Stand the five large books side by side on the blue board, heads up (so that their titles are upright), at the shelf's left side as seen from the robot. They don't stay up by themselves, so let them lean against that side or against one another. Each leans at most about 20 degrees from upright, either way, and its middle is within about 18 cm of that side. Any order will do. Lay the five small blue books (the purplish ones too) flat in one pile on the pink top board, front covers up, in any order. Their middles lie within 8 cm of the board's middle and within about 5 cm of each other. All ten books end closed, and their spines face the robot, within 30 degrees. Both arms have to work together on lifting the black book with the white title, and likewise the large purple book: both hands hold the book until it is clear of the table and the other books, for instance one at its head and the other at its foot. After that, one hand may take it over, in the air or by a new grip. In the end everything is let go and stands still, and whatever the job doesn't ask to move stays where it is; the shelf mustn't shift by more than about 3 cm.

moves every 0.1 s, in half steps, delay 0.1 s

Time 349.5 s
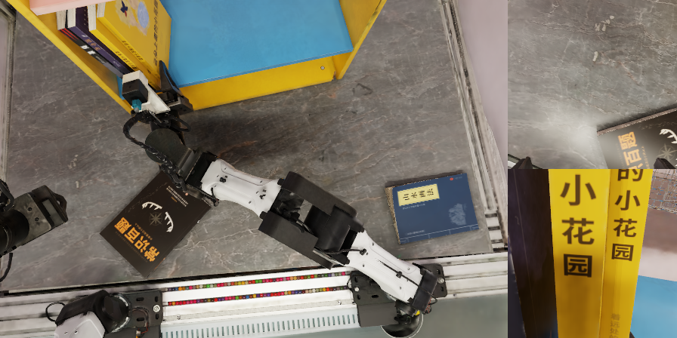C580 R453647325478490597596480520032 L406648256484594529587500549079

R521504451
R525500432
R529488431496506499500
R532472455498508502500
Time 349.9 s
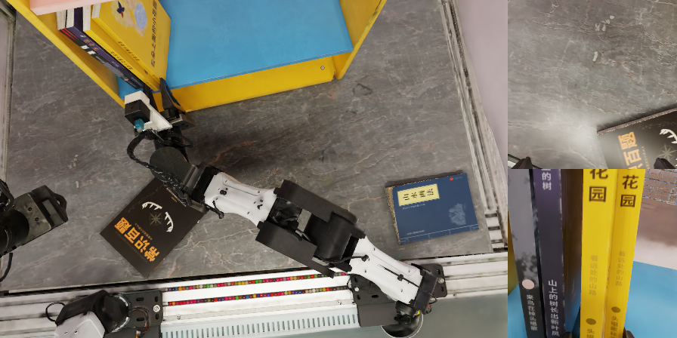C580 R452653314472493596594476526032 L406648256484594529587500549079

R546452473500514510500
R557428487504518520500
R563414490505518524500
R560410492505518527500
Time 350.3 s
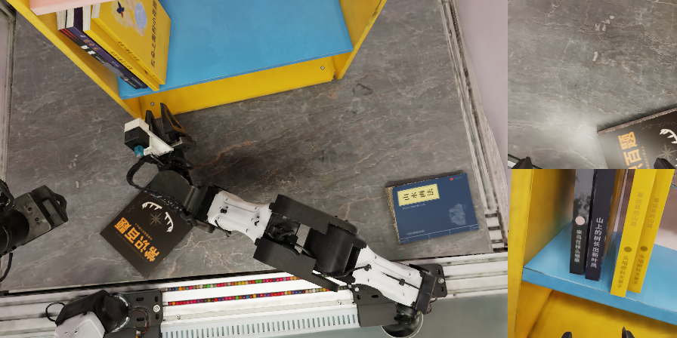C580 R453657307471497596592471527032 L406648256484594529587500549079

R551414490505516527500
R548418495505516527500
R549424499503516528500
R549426501503516528500
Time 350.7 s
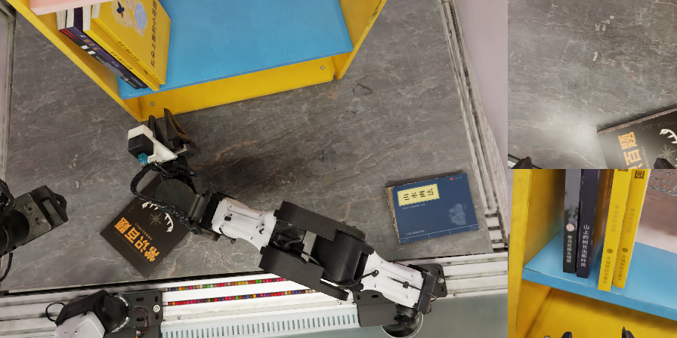C580 R455655303471496596592473527032 L406648256484594529587500549079

R549426501503516528500
R547426501503514528500
R544428506503514528500
R541428510503514526500
